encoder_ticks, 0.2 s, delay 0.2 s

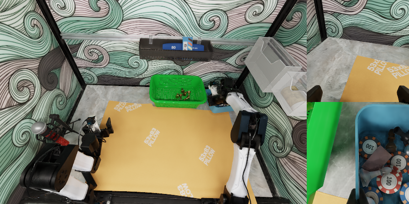R joints -7 135 113 -39 -9 -16, 574 -344 62, 50 10 -86, 21 -98 1, 3. L joints -3 92 9 75 -11 -6, 358 317 120, 98 14 -12, 15 -99 8, 94. Camera -58 18 814, 63 2 -78, 4 -100 1
1969,3581,3335,1609,1949,1865,3,2015,3089,2155,2907,1922,1983,94

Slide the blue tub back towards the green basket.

1969,3580,3308,1688,1955,1862,0,2015,3089,2155,2907,1922,1983,94
